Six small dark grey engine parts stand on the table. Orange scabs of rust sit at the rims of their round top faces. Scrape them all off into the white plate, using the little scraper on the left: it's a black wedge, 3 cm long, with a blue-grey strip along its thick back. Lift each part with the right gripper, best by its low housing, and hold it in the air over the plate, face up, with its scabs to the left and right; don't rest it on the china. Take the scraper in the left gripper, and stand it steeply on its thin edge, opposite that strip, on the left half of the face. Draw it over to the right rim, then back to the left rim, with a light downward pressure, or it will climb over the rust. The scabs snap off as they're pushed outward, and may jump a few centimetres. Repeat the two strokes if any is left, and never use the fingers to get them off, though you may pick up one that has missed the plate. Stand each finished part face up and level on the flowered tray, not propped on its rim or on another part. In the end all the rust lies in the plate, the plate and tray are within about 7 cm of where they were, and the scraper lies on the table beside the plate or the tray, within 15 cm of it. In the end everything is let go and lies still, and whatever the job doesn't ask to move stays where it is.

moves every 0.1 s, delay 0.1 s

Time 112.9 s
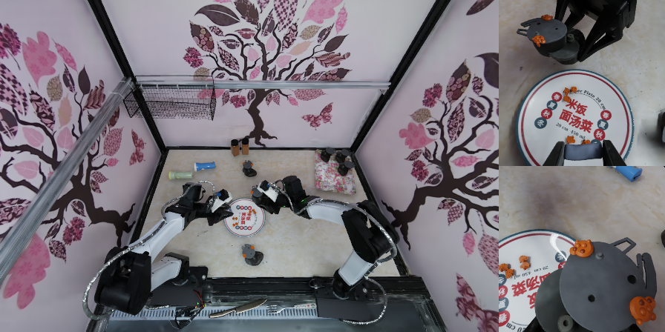C551 R517704359424557531537499593055 L487695344581553525533495406030

R482532459495489499490
R484535477495494498490
R489533489495497498490
R493536493494499497490
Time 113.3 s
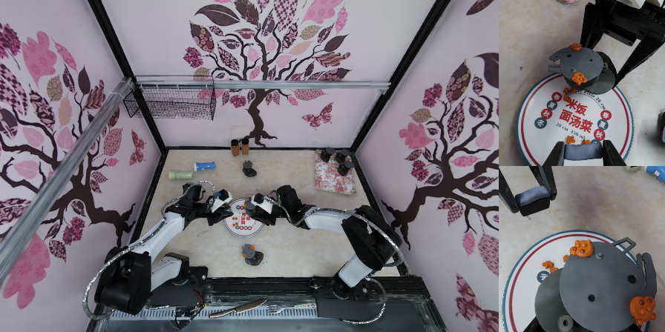C551 R511706348420555523526497597055 L487695344581553525533495406030

R498532494494500496490
R500527494494501497490
R501524494494501497490
R502525494494501497490
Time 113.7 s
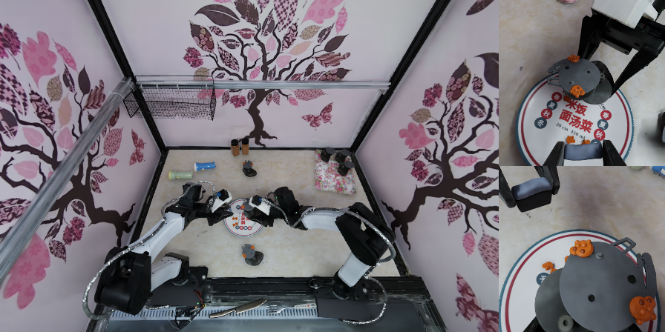C551 R509708348419555522525497597055 L487695344581553525533495406030

R503526493493501496490
R503527492493500496490
R503525492493500496490
R504518493495500497490
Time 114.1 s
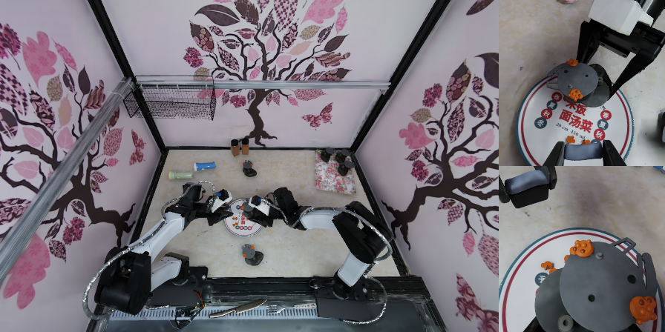C551 R509711348420556521525499597055 L487695344581553525533495406030

R503510494497500498490
R503505496
R501503498
R501502499
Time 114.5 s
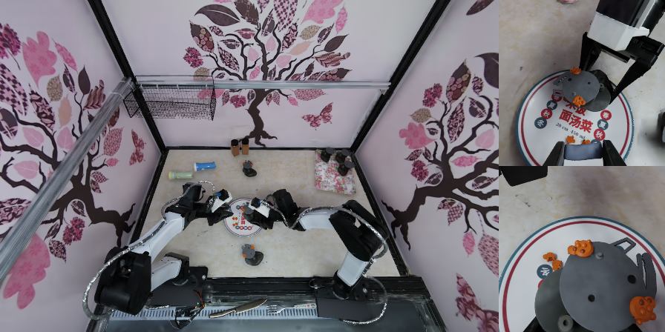C551 R509714346421558520525501597055 L487695344581553525533495406030

R501502499
R501502499
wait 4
L510495508501503498490
L519490515502505496490
L530489520503507492490
L536485523506507487490
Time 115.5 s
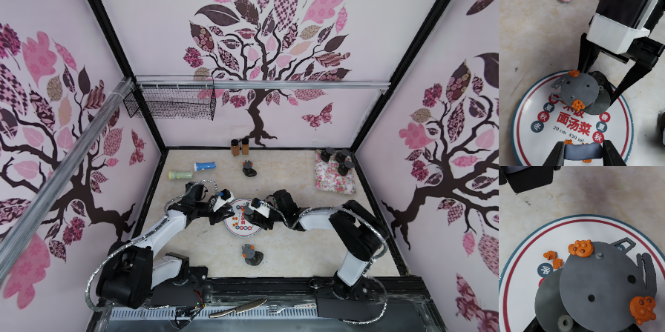C551 R509714346421558519525502597055 L489696345582554522530493405030

L536488521507505486490
L534491520507504486490
L526498516506502489490
L518505511504501492490
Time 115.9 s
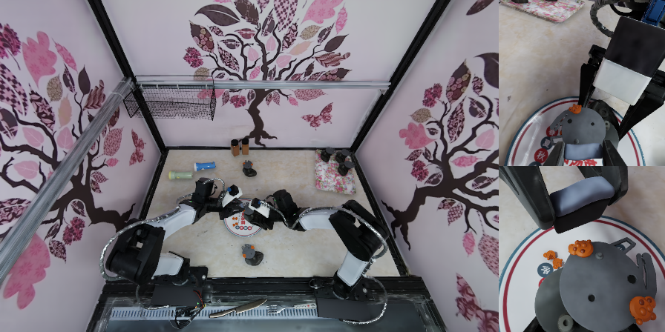C551 R509714346421558519525502597055 L499695350587545519524493403030

L511509507503500495490
L507509505503500496490
L505509505503500497490
L504509504502500498490
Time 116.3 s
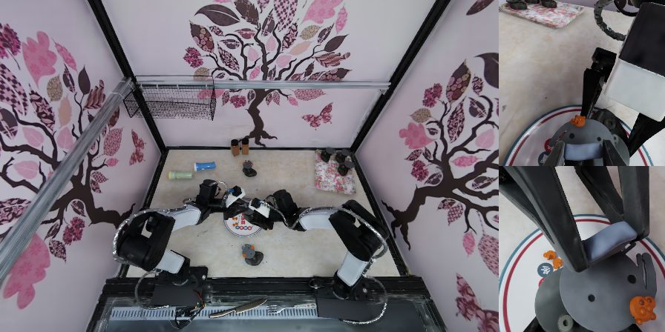C551 R509714346421558519525502597055 L503699352589541519524494403030

L510506506
L516505507
R499498500 L519504510
R498495501 L520502514
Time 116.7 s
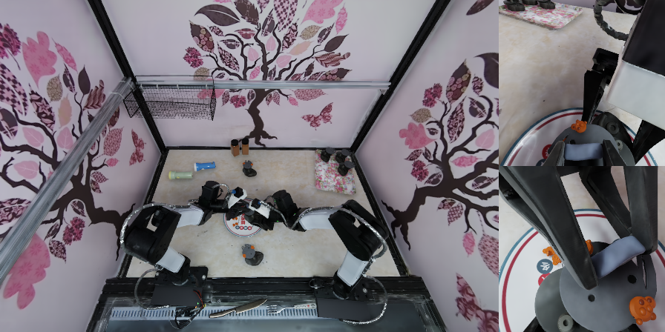C551 R510716345422560519526503597055 L505701352590540518522494403030

R496493502502499502490 L521498519
R496492502502499503490 L522498522
R496492502502499503490 L522496523502497499490
R493491499502497503490 L517495519503498498490
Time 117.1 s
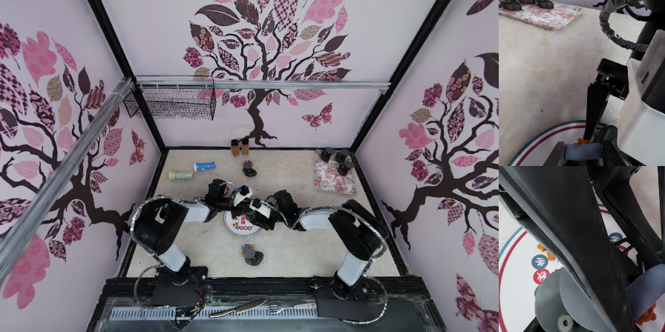C551 R512717347424562521529503596055 L511702355590540517522493403030

R489491494502495504490 L512494514503498498490
R487490491502493505490 L509493511504499498490
R486489491502493505490 L509493510505499498490
R486489491502493505490 L509493510505499498490
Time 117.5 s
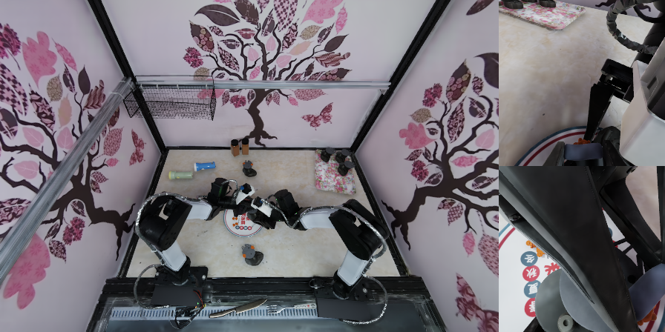C551 R513717348426563523532502595055 L512703357590541517523491403030

R486489491502493505490 L509493510505499498490
R486489491502493505490 L509493510505499498490
R486489491502493505490 L508493510505499498490
R486489491502493505490 L517497515504504493490
R486489491502493505490 L526502520503510488490
R485488490502492506490 L525500519504509488490
R478482487504489508490 L518494515505506491490
R471476485505485511490 L511487511507501494490
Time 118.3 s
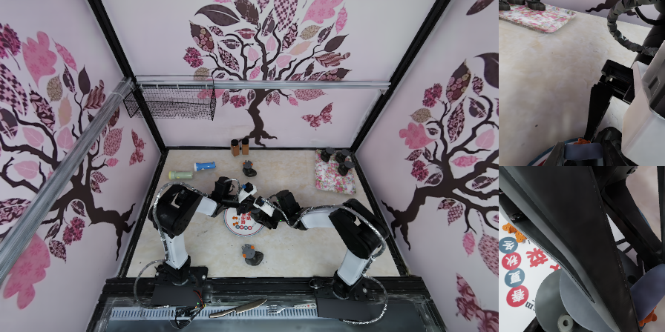C551 R517720350431567527539503592055 L517706359593535509515486402030

R470476484505485511490 L510488511507500496490
R479481489504489508490 L507494507505500498490
R495489502502498503490 L503499506
R504496508501503500490 L502500506
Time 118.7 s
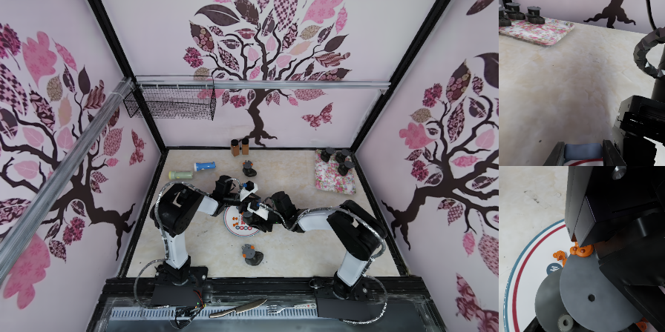C551 R508715343420558516522503597055 L519703360595531509513491401030

R505497509501504499490 L501501504
R504497507501503499490 L500502502
R503497506501503499490 L499503500
R503498505 L499504499
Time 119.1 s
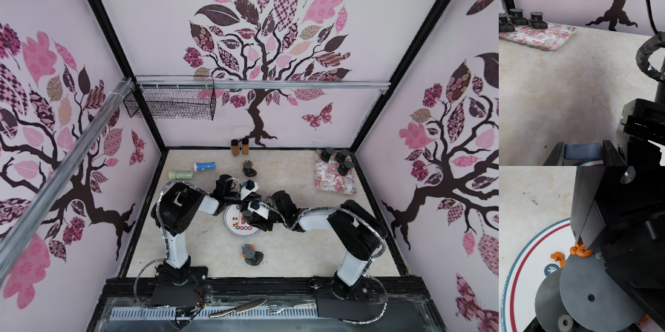C551 R509715344420558517523503597055 L520702362595529510513493401030

R503499504 L499504499
R502499504 L498504499
R501499504 L498504499
R501499503 L498504498
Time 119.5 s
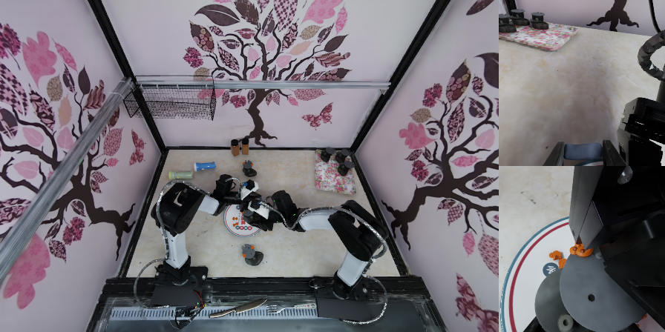C551 R509715344421559518524503597055 L520702362595529511513493401030

R501499503 L499504498
R500499503 L499504498
R500499502 L499503498
R500498502 L499503498
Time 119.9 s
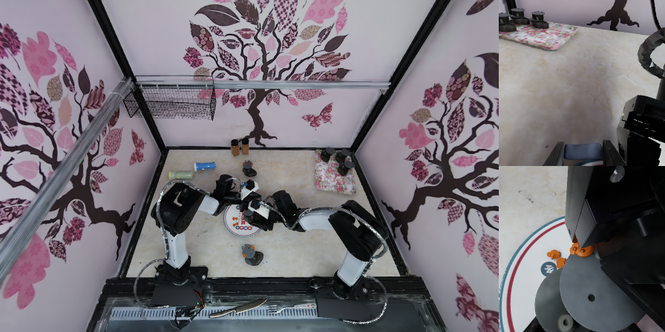C551 R509715345422559518524502597055 L520702362595530511514493401030

R499498502 L499503498
R499498502 L499502498
R499498502 L499502498
R499498502 L500502498
R499498502 L500502498
R499498502 L500502498
R499498502 L497494498500501502490
R499498502 L494485498501501505490
R499498502 L488481493501501504490
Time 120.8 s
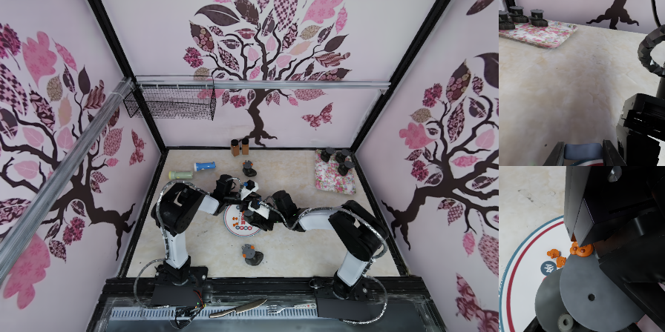C551 R509715345422559518524502597055 L519703361594531510513492401030

R499498501 L483476489502500502490
L480477488503498502490
R503507497498501498490 L478484483501497504490
R507512497496502496490 L478492481498492509490
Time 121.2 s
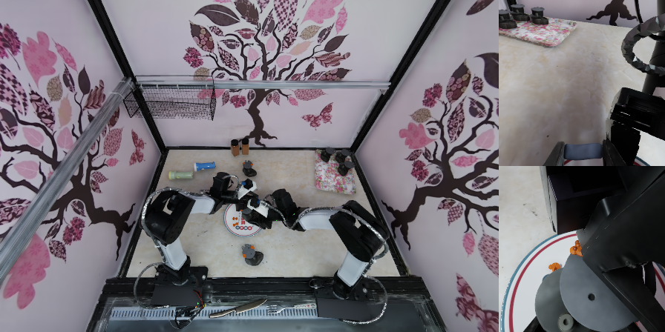C551 R507711345418554518522500598055 L515698360593535512515495401030

R510515500496503495490 L478497480496488512490
R509515497495502495490 L480502483497488513490
R507514494495501495490 L479507489498489513490
R508516496495502494490 L482512492496490515490
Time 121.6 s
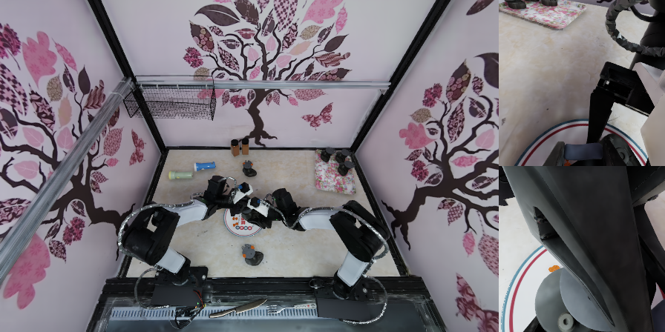C551 R507710346418554519522499598055 L509698355587545519524495403030

R511517499496504494490 L484517493494489517490
R512517501496505494490 L481516491493491515490
R512516503496505494490 L475515489493492513490
R512516503497505494490 L466518484492490514490
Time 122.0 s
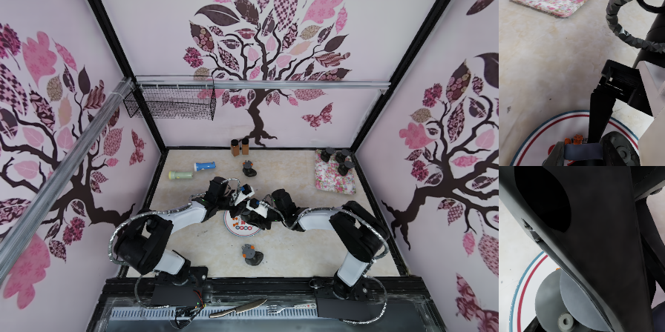C551 R505710344417554516519501598055 L508698353582553523529498404030

R514516506497506494490 L459521480491486516490
R517519508496508493490 L453526476489483518490
R521522510495510491490 L448533474486480520490
R526526514494513489490 L445540472482478523490
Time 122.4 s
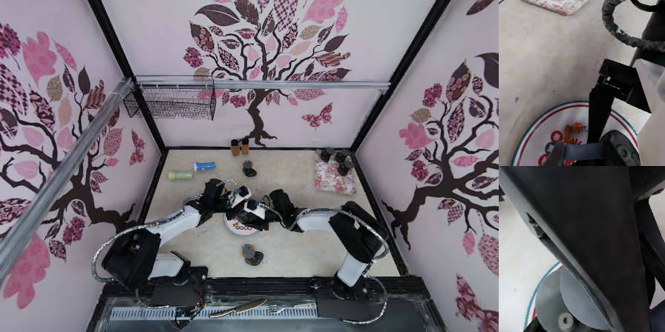C551 R501707341414549510511499599055 L503694350579554529533502406029

R531530518494515488490 L440547470479476525490
R534532521494517487490 L445539476482484517490
R536534524494518486490 L451530479485493508490
R537535526493520486490 L459519482488502501490
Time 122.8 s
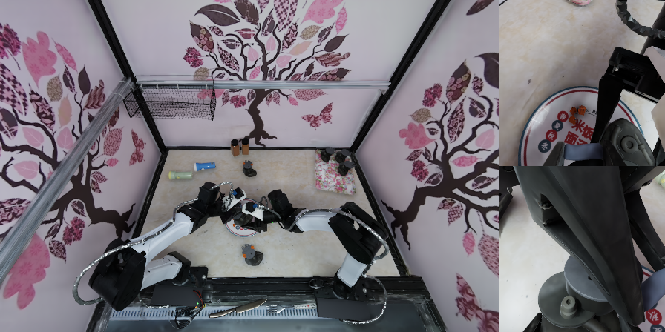C551 R499705338411546506505498600055 L497693348574557536541503409030

R539538526492521484490 L466512484491507497490
R542543525490522483490 L471512484492506498490
R545548526489523481490 L476512486492505499490
R548552526488524480490 L480516487491501502490
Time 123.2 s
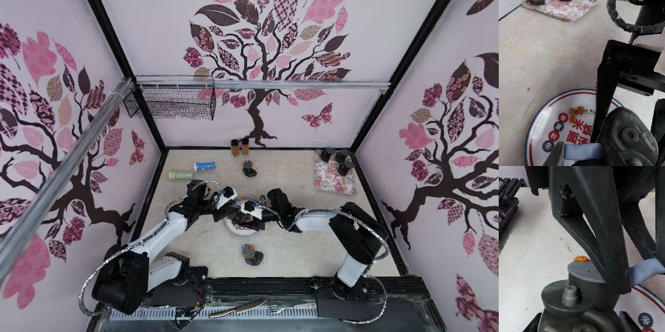C551 R496701338409541504502494600056 L492690347583548528531502405030

R548554527487525479490 L483518488490498504490
R549554528488525479490 L484518489490495505490
R549555528488525479490 L484518490489494506490
R549554528488525479490 L484518490488494506490
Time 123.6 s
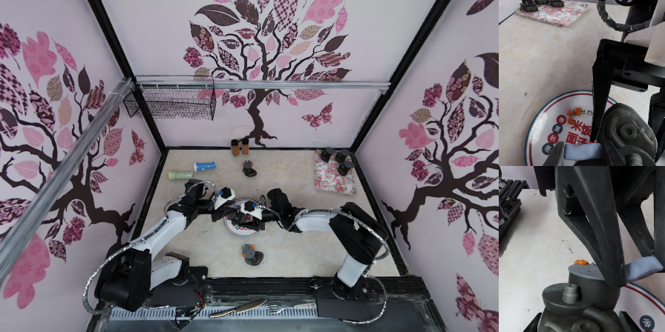C551 R496701338409541504501494600055 L491690347585546525527503404029

R549554528488525479490 L484518490488493506490
R549554528488525479490 L484518491488493506490
R549554528488525479490 L484518491488493505490
R544548526489522481490 L489516493490494505490
R540541523491519484490 L493513496491495504490
R535534520492516486490 L498511499493496503490
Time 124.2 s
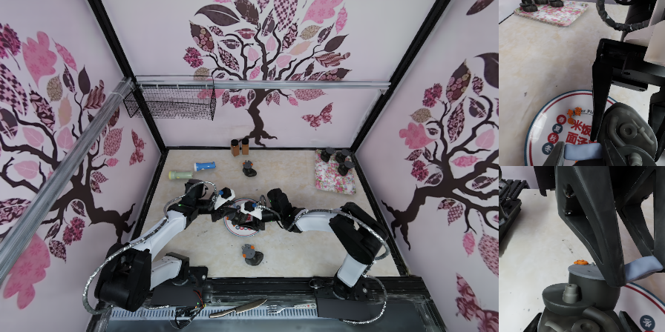C551 R496701337409541503501494600055 L491690346585546525527503404029

R531527518494513489490 L502508501494496502490
R525519515496510493490 L505504504496497502490
R518511511499506496490 L507501505498497501490
R512504507500503499490 L509498506499498500490
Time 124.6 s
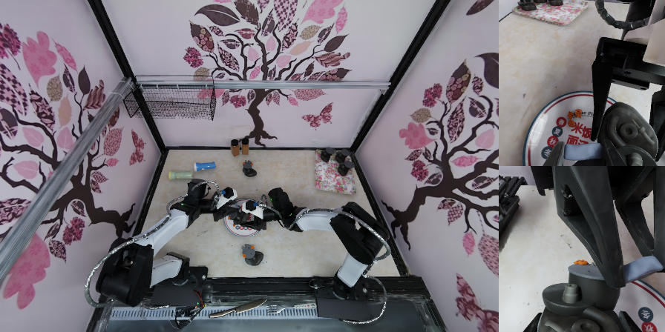C551 R498702339409542504503496600055 L493691348585547525526504404029

R505497502502499501490 L511496507500498499490
R504498500 L510492505
R502499499 L508487503
R501500498502498501490 L505480503
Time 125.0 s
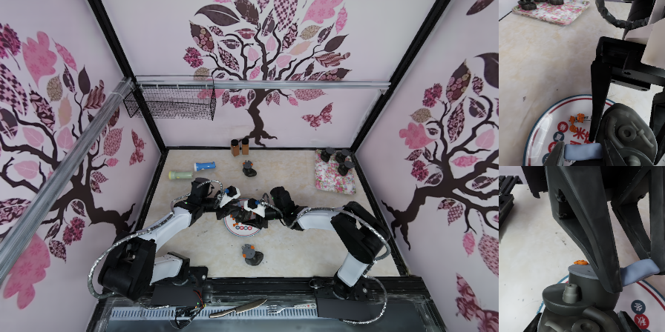C551 R500702340410543506505497600055 L496691349585547525526504404029

R500502497502498501490 L505473504
R500505496 L503468503
R501509494 L502464503503499498490
R501511492499498499490 L501467503504499497490
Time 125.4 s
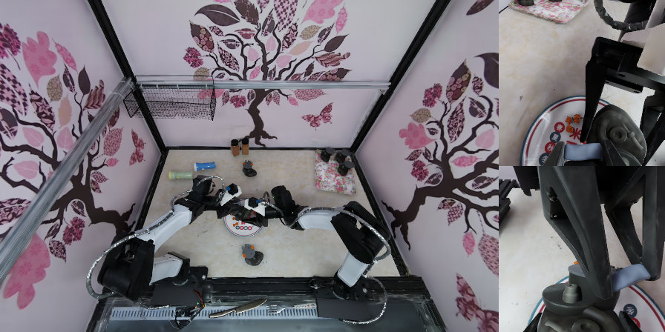C551 R500700342409540508506494600055 L496690349584549523526500404029

R502514490498497498490 L501471505506499497490
R502516488497497497490 L502476505506499497490
R502518487496497496490 L502477505507499496490
R503518487496497496490 L502477505507499496490
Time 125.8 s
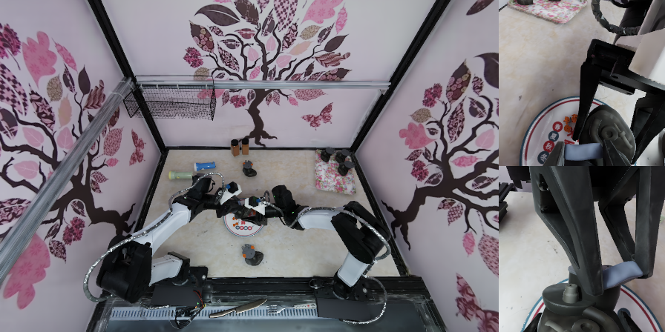C551 R499699343408538509506491599055 L496687348583551522527498404029

R503518487496497496490 L502478506507499496490
R503518488495497496490 L503479506507499497490
R503516489495497496490 L503484506505499497490
R502513492496498497490 L502490505504499498490
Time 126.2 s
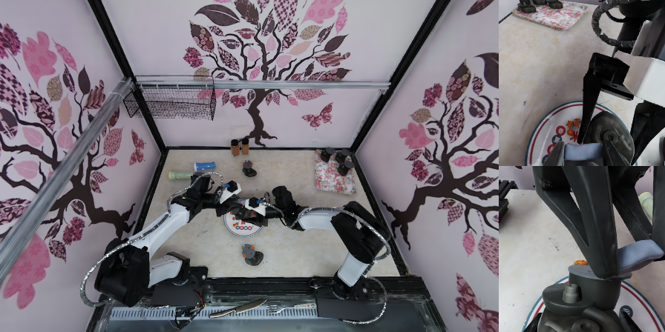C551 R500700343408539509506491599055 L496683349584548524527501404029

R501511493496498498490 L501495504
R501509494497498498490 L501498503
R500506495497498499490
R500502497
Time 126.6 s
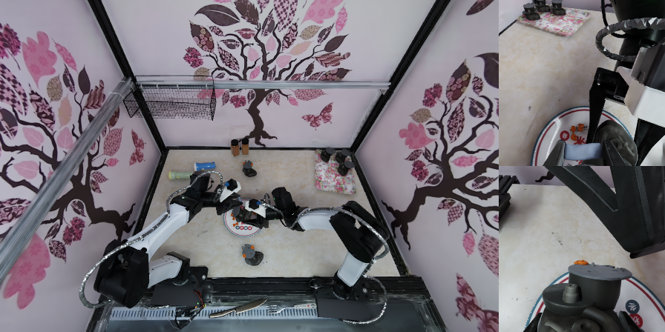C551 R501703341409541507505493600055 L497681350585546525527503404029

R499500498
hold
L499502499
L500502499
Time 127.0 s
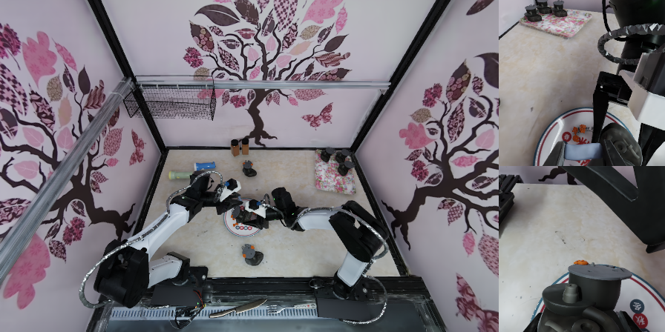C551 R501703341409541506504495600055 L497681350585546526528503404029

L500502499
L500502499
L500502499
L500501499
L500501499
L500501499
L500501499
L499501499
R516500514499507498490 L494502496498500501490
R533501528497513495490 L488503493497499501490
R547501539496518493490 L484506490496499502490
R556500546495522492490 L483508488495499502490
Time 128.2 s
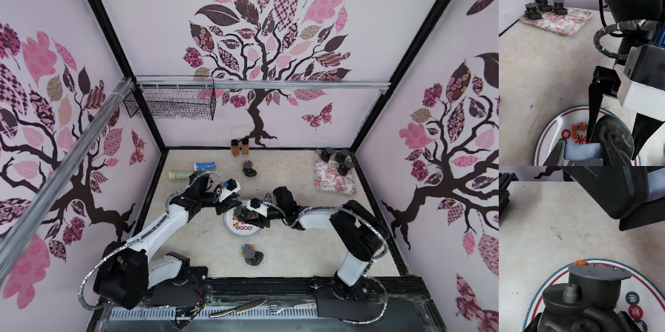C551 R505704344410543509509497600055 L495681350584547527529503404030

R556497544496522491490 L485515486494500502490
R554497541496521491490 L487521486493500502490
R553499539497520491490 L489523487493500501490
R551498539498519492490 L491523489494500501490
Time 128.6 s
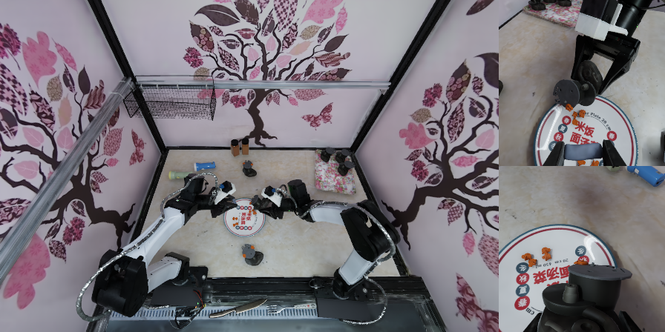C551 R522707357418552525531503595055 L491684348582550528532501405030

R543503528500514493490 L493521490495501500490
R536508517501509495490 L494519491496501500490
R526512506502505496490 L495516493497501500490
R520517499502502497490 L496514495
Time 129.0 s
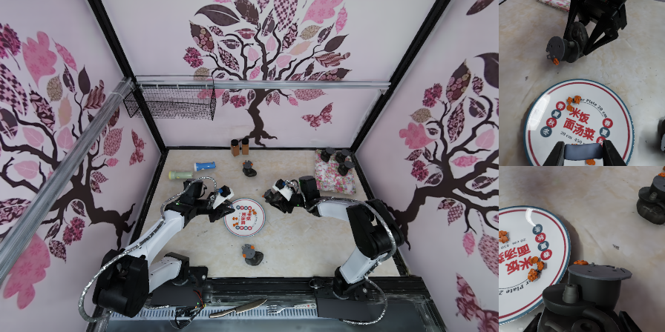C551 R535709366426557535545504589055 L488690345581553527533497406030

R515519494 L497511496499501499490
R513517496 L497511497
R509510499 L498508497498501499490
R507505501 L499507497
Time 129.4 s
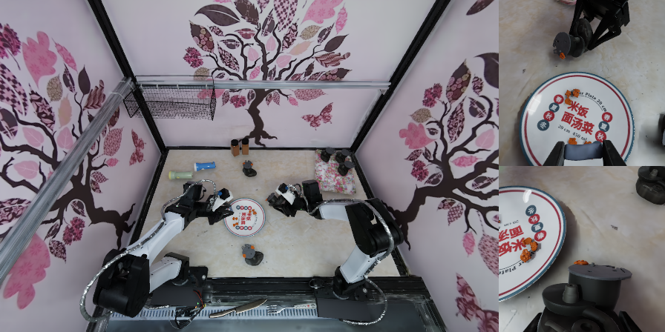C551 R539715364427559535546504589055 L487693345580554527534496406030

R505501501 L500505498
R504501501 L500505497
R503501499 L500505497
R503501499 L500505497
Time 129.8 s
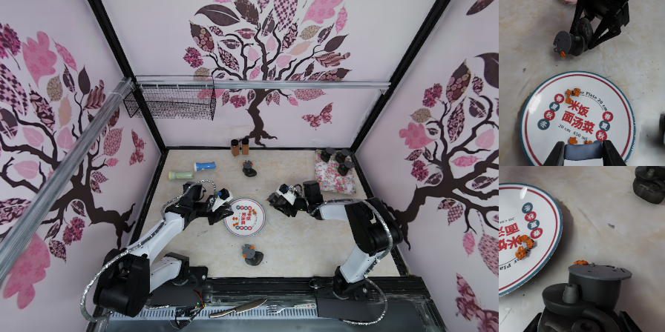C551 R540715364428558537546502589055 L487693345580554527534496406030

R503502499 L500504498
R503502498 L500502498
R502502498
R501501499
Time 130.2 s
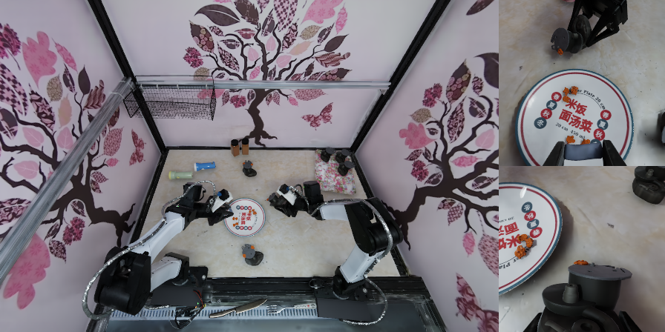C551 R540715364427558537546501589055 L487695344581554525533494406030

hold
hold
hold
hold
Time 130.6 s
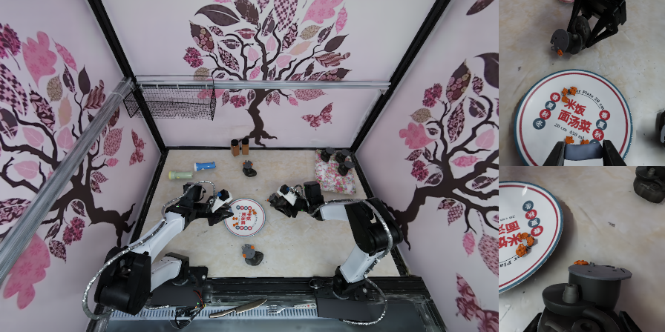C551 R540716364427558537546501589055 L487695344581553525533494406030

R500503500
R500506500
R500506500
R501507500
R501507500
R500506500
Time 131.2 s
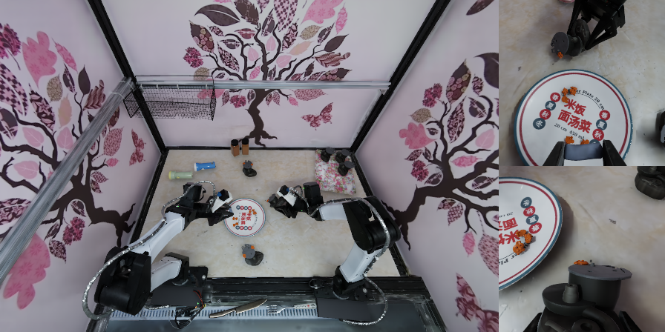C551 R540718364427558536546501589055 L487695344581553525533494406030

R500508499
R500508499
R500507500
R500507500
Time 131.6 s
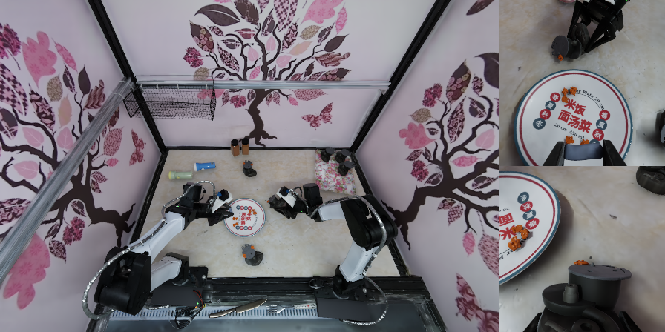C551 R540720364427558536546502589055 L487695344581553525533494406030

R499507500
R500507499
R501510498
R501513497
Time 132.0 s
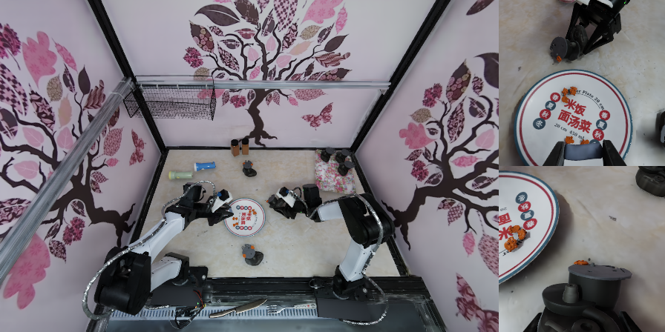C551 R540721365426556537545500589055 L487695344581553525533494406030

R502513496497501499490
R503513495496501498490
R504513494495502498490
R504513493495502497490
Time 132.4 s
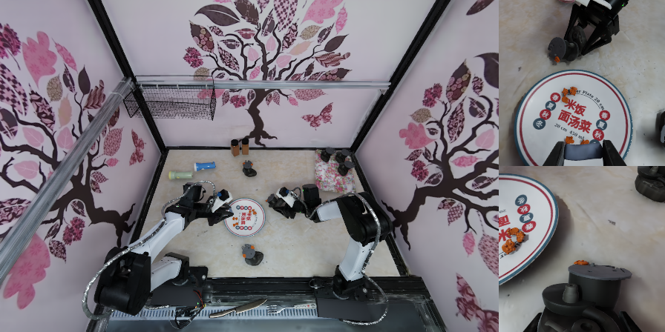C551 R539721366425554538544499590055 L487695344581553525533494406030

R504513493495502497490
R504513493494502497490
R504512493494502497490
R504512494494502497490
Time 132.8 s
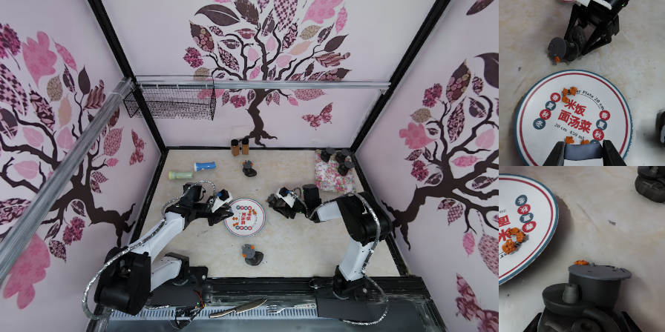C551 R539721366425554538544498590055 L487695344581553525533494406030

R504512494495502497490
R504512494495502497490
R504512494495502497490
R504511494495502497490
R500500500500500500490
R500500500
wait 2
R502502498497501499508
R503504497494502498500
R505504497494501498500
R506505496495501498500
